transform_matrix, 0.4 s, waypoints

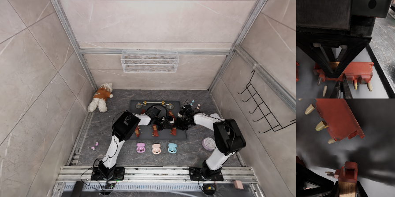R 314 -155 38, 14 43 -89, -17 -88 -45, 24. L 308 -114 40, -18 -86 -47, -98 18 3, 4. Camera -121 62 902, 64 0 -77, 0 -100 1
right matrix: 0.976 -0.169 0.136 0.314 -0.212 -0.877 0.432 -0.155 0.046 -0.450 -0.892 0.038; gripper: 0.024
left matrix: -0.061 -0.982 -0.177 0.308 -0.471 0.184 -0.863 -0.114 0.880 0.031 -0.474 0.040; gripper: 0.004

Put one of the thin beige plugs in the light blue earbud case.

right matrix: 0.973 -0.183 0.142 0.316 -0.225 -0.894 0.388 -0.163 0.056 -0.409 -0.911 0.033; gripper: 0.018
left matrix: -0.075 -0.981 -0.177 0.307 -0.482 0.191 -0.855 -0.074 0.873 0.021 -0.487 0.076; gripper: 0.000
